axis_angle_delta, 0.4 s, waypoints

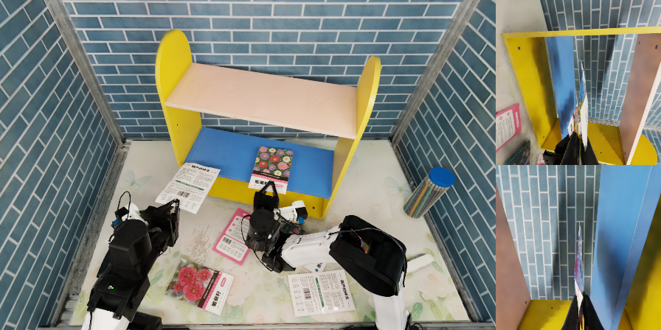R 374 -17 190, 97 -25 1, 1 -2 -100, 4. L 269 236 257, 94 -25 -21, 20 -7 98, 4. Camera -123 61 882, 64 -1 -77, -1 -100 1

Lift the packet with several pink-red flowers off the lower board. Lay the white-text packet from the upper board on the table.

right position: -2.0 1.1 0.3; rotation: -0.01 0.08 1.00 14.0; gripper: 0.0
left position: 0.4 0.8 -12.8; rotation: 0.25 0.95 -0.18 18.4; gripper: 0.0
